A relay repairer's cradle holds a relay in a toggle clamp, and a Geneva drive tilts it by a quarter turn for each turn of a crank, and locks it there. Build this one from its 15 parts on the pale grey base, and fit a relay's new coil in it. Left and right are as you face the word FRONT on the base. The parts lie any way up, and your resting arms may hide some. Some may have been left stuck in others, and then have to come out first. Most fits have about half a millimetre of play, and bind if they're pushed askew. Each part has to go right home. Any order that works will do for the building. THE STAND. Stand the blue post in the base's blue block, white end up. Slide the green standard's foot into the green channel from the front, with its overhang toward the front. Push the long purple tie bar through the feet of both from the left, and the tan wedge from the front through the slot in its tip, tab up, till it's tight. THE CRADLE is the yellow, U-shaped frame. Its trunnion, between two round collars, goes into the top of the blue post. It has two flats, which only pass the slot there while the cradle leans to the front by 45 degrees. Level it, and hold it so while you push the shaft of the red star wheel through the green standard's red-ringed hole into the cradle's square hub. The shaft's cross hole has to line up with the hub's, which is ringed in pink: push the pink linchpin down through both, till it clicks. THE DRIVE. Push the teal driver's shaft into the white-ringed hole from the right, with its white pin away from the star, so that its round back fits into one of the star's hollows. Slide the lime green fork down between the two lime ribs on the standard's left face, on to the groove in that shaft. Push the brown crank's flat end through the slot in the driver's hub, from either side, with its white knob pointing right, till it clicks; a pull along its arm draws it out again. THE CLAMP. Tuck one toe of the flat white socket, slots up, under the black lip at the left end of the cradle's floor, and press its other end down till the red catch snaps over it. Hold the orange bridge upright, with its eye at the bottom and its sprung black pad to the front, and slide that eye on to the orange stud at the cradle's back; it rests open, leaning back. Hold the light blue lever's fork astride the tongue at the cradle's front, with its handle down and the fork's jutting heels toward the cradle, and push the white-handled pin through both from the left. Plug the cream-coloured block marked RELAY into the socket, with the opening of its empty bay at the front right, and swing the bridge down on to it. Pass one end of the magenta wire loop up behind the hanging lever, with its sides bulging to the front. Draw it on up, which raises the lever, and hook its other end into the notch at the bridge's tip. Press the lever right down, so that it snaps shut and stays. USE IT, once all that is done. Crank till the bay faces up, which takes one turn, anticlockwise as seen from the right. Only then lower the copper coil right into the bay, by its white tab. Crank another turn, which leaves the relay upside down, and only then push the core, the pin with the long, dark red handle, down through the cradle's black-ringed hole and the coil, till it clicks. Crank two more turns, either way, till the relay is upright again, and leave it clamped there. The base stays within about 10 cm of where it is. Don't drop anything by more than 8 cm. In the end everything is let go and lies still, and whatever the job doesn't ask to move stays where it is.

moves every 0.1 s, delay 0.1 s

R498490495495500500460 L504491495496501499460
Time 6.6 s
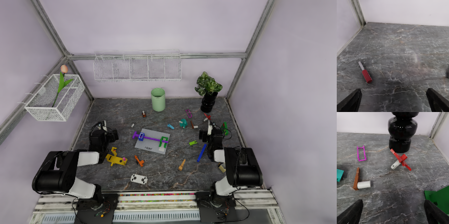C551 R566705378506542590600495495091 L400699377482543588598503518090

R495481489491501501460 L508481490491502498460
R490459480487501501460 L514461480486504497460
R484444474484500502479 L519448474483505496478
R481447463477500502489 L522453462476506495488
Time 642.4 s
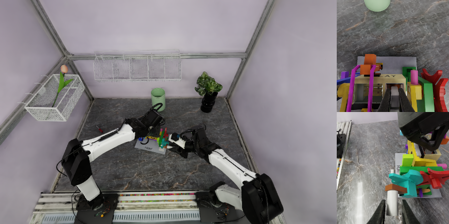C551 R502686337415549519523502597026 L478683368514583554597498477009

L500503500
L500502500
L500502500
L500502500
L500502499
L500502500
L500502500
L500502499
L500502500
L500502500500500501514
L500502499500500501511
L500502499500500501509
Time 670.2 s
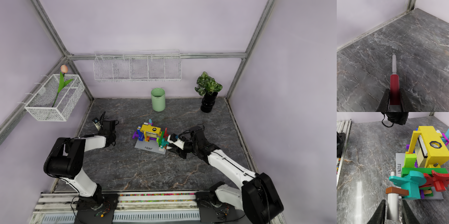C551 R501687337415550520523501597025 L391703378445557561571493571012

L553465472494501474490
L550469470492500473490
L547474468489499473490
L545476468487499473490
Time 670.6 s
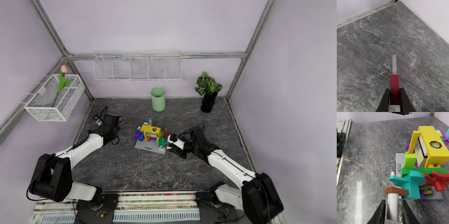C551 R501687337415550520523501597025 L408688374464568564570473567012

L543476470486498473490
L542476471486497473490
L541477471485496474490
L540478472483496474490
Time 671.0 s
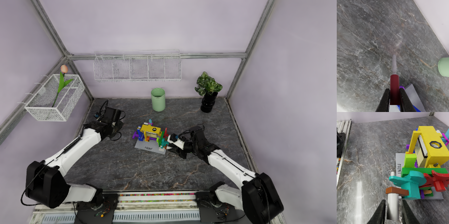C551 R501687337415550520523501597025 L421678369484579559561461569012

L539480473482495475490
L538483475480494476490
L538488475478494478490
L537489475477494479490
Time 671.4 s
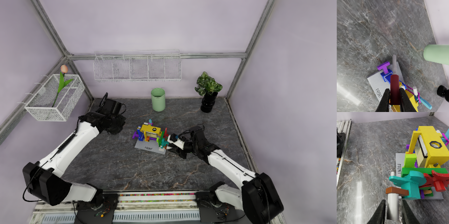C551 R501687337415550520523501597025 L433669365504586551547454575012

L536488476476493479490
L536488477475493480490
L536489478474492481490
L536491478473492482490
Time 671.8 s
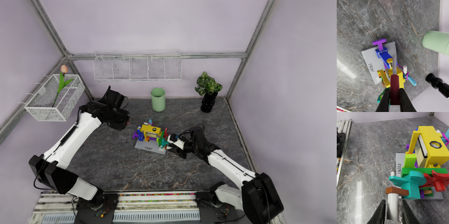C551 R501687337415550520523501597025 L444663363521591537533458585012

L536493478472492483490
L536494479471492484490
L538496481471491485490
L540498483470491486490
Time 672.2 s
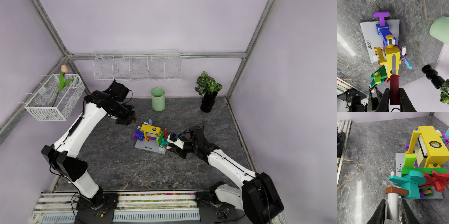C551 R501687337415550520523501597025 L454658362535591521520470593012

L541505487472492488490
L538509490474493490490
L533513491477494493490
L525510492481495495490
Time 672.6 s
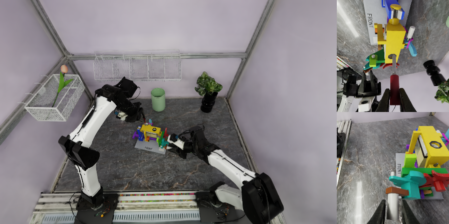C551 R501687337415550520523501597025 L467659362546589507511487598012

L519510492486497497490
L515510493489498498490
L513511494491499499490
L513512495492499500490
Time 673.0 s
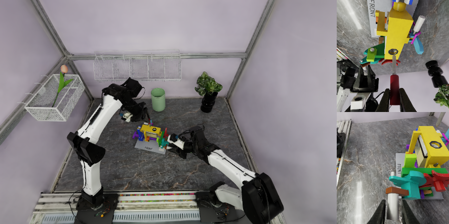C551 R501687337415550520523501597025 L472661363549587501508494600012

L512513496493499500490
L512511497494499500490
L511512497494499500490
L511514497493500501490
